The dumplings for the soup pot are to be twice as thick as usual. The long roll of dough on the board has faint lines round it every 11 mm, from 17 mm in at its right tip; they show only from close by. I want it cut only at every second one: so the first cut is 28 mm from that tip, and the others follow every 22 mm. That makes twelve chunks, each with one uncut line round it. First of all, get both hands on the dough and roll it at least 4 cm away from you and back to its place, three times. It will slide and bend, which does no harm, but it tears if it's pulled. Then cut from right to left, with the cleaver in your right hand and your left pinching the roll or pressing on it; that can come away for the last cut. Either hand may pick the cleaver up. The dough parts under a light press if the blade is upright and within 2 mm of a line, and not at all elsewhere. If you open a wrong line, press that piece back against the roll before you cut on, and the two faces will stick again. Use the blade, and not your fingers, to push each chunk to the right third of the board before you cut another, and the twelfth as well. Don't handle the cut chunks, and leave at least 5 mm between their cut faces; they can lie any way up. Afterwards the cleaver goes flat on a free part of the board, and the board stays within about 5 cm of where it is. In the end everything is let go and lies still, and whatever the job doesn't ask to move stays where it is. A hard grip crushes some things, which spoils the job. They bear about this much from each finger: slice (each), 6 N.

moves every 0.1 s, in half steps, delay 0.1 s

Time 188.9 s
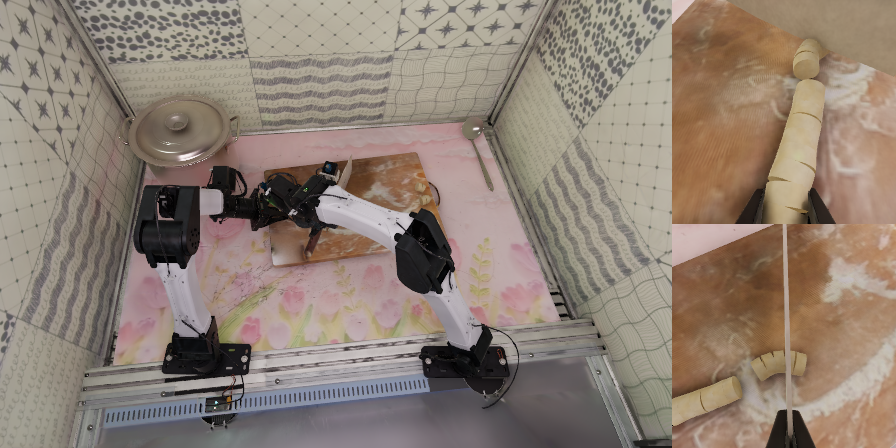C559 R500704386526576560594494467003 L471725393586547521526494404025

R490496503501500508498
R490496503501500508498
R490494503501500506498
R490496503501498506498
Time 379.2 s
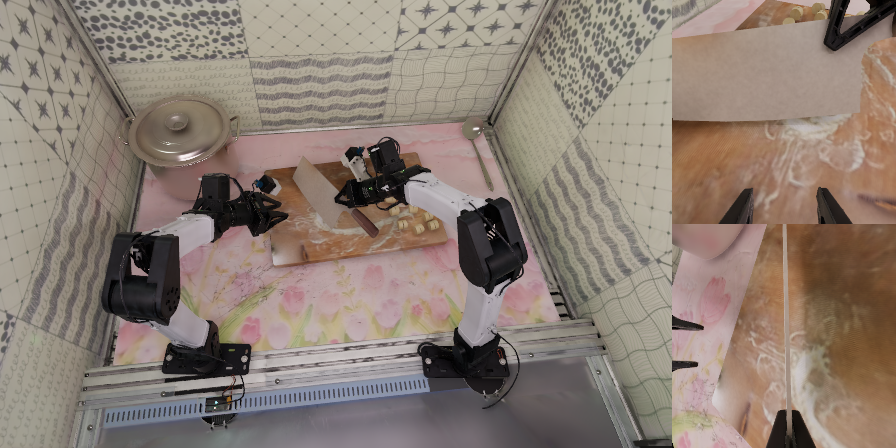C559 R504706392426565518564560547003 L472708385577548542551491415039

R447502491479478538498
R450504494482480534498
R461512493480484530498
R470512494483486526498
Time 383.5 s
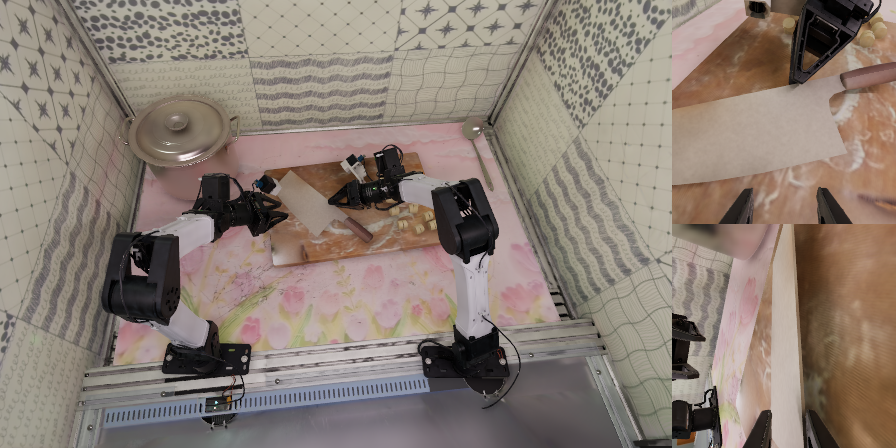C559 R503715401409542499538584539022 L472708385577548542551491415039

R517412506
R516424498499500494500
R513458494497502494500
R511484491495502491500
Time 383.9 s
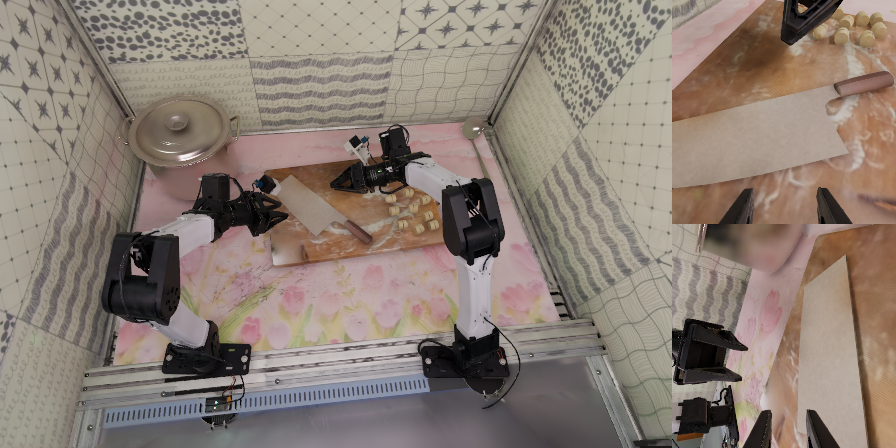C559 R504702403408540499536584541022 L472708385577548542551491415039

R511498495497502492500
R508500497499502492500
R508496501501502492500
R508496503503502492500
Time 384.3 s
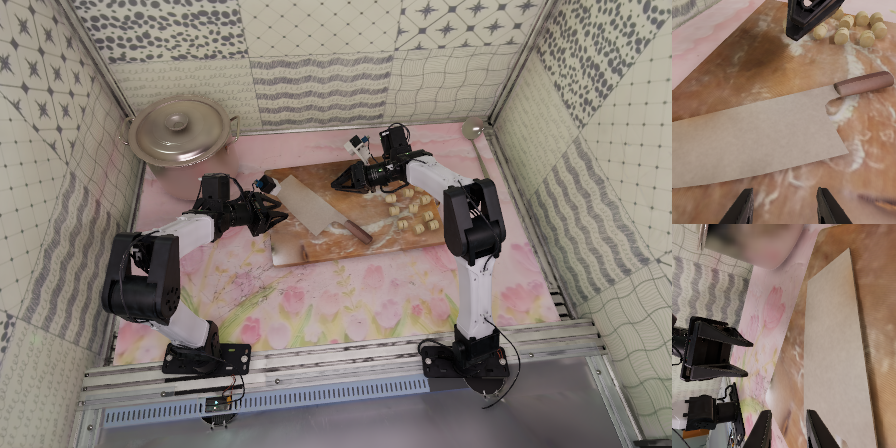C559 R505702402409541497537585539022 L472708385577548542551491415039

R507496505503504494500
R507500505503504494500
R506502503503504494500
R504502502
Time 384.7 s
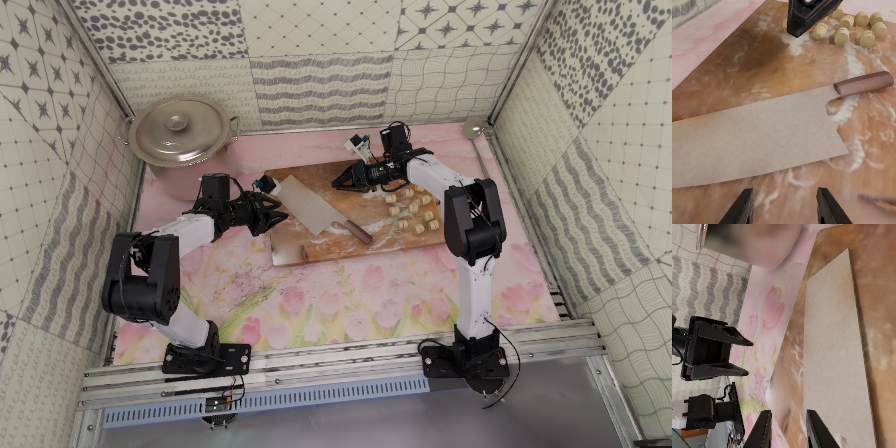C559 R505702402409542498538584539022 L472708385577548542551491415039

hold
hold
hold
hold
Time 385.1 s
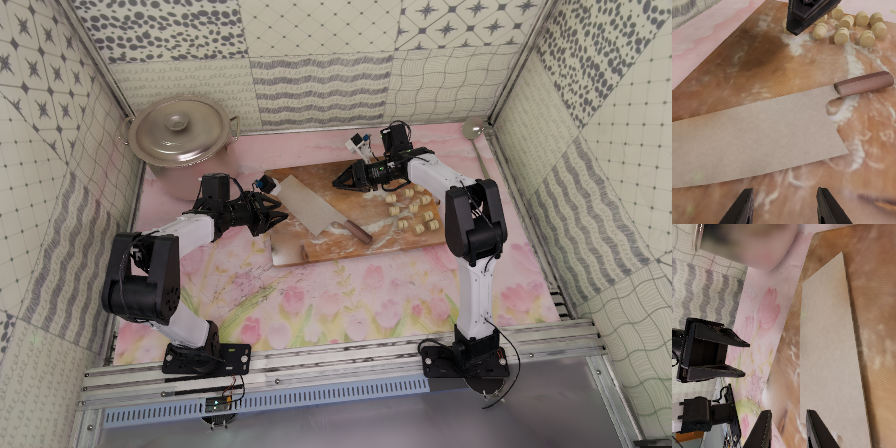C559 R506702402410544499540583540022 L472708385577548542551491415039

hold
hold
hold
hold
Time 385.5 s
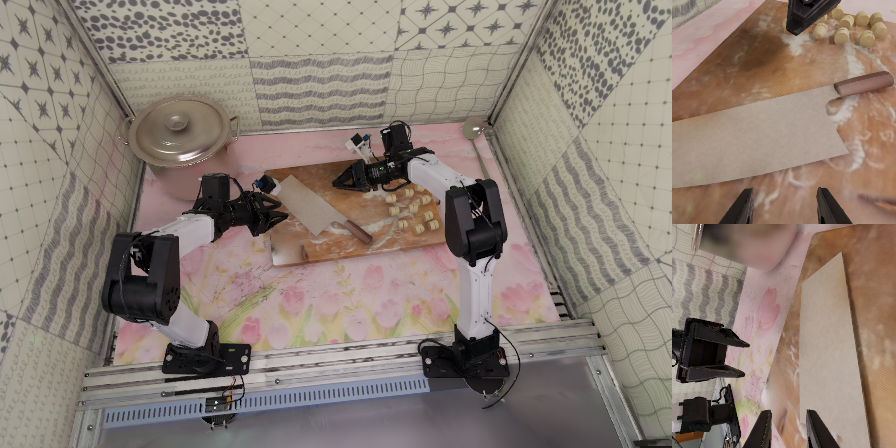C559 R506702402410544499540583540022 L472708385577548542551491415039

hold
hold
hold
hold
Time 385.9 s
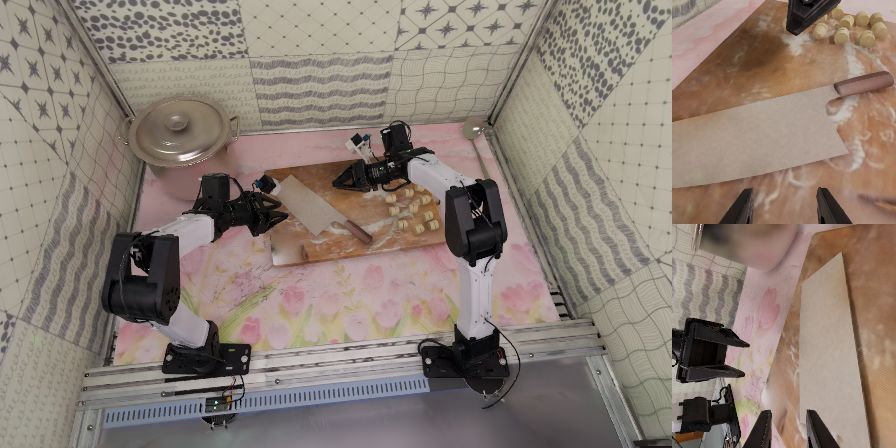C559 R506702402410544499540583540022 L472708385577548542551491415039

hold
hold
hold
hold
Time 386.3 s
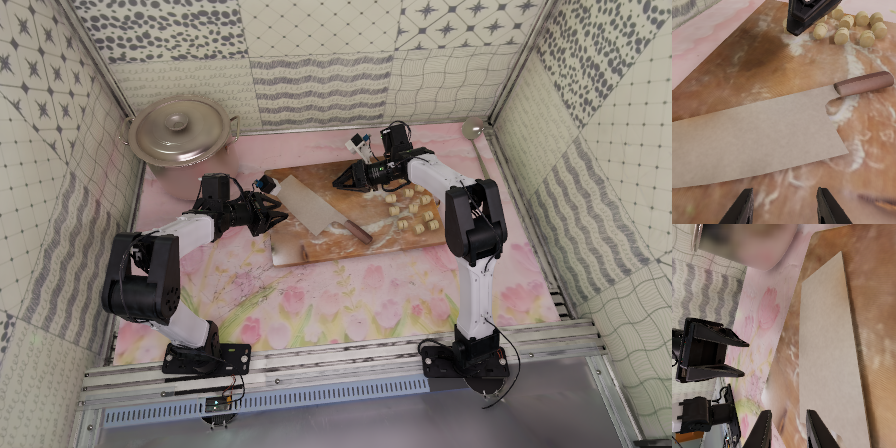C559 R506702402410544499540583540022 L472708385577548542551491415039

done
